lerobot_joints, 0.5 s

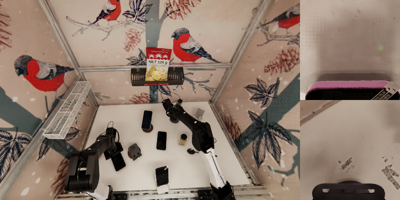R joints 25 141 124 -48 40 55, 555 -172 94, 55 -46 -70, -65 -76 -1, 58. L joints 2 94 48 -40 -1 -29, 264 314 17, 5 3 -100, 50 -86 0, 72. Camera -59 63 893, 69 -1 -72, -3 -100 -1
{"right_j1.pos": 24.6, "right_j2.pos": 140.8, "right_j3.pos": 124.4, "right_j4.pos": -48.4, "right_j5.pos": 39.6, "right_j6.pos": 55.3, "right_grip.pos": 62, "left_j1.pos": 1.5, "left_j2.pos": 93.6, "left_j3.pos": 47.8, "left_j4.pos": -40.5, "left_j5.pos": -1.0, "left_j6.pos": -29.3, "left_grip.pos": 77}

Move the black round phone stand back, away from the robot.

{"right_j1.pos": 24.7, "right_j2.pos": 140.3, "right_j3.pos": 123.1, "right_j4.pos": -47.6, "right_j5.pos": 40.1, "right_j6.pos": 55.2, "right_grip.pos": 100, "left_j1.pos": 1.5, "left_j2.pos": 93.7, "left_j3.pos": 47.8, "left_j4.pos": -40.5, "left_j5.pos": -0.9, "left_j6.pos": -29.3, "left_grip.pos": 100}
